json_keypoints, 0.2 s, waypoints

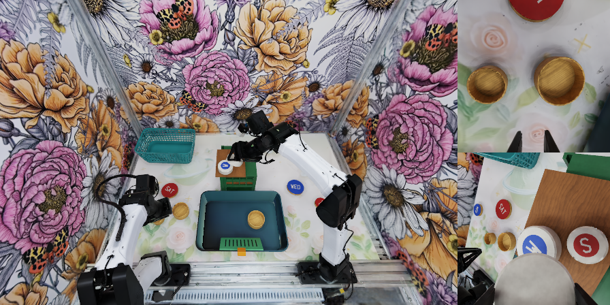R 359 22 257, 20 59 -78, 32 -79 -52, 63. L 205 315 103, 27 -7 -96, 29 -94 16, 19. Camera -133 47 886, 64 1 -77, -1 -100 -2
{"right": {"points": [335.9, -49.3, 351.2, 346.0, 54.9, 279.2, 372.7, -11.1, 235.8]}, "left": {"points": [172.6, 323.8, 218.5, 210.7, 296.3, 106.4, 199.2, 333.4, 100.2]}}

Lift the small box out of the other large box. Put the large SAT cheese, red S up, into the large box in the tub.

{"right": {"points": [319.9, -69.0, 350.3, 320.7, 45.2, 298.7, 338.4, -1.7, 246.1]}, "left": {"points": [155.9, 295.8, 228.5, 214.2, 243.6, 132.4, 204.0, 302.5, 114.4]}}
